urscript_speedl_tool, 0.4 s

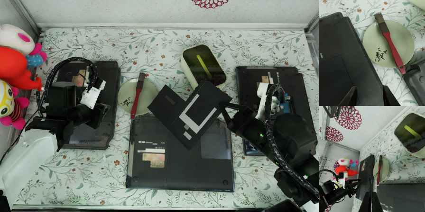R 168 573 242, -56 33 76, 56 83 5, 2. L -187 720 306, 37 74 56, 87 -7 -49, 35. Camera 821, 0 92 39, 100 0 0

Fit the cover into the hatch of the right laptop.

speedl(in_tool([-0.017, 0.015, 0.037, -0.29, -0.39, 0.53]), a=5) # right
rq_move(255) # right
speedl(in_tool([-0.009, 0.050, -0.040, -0.34, 0.46, 0.38]), a=5) # left
rq_move(157) # left
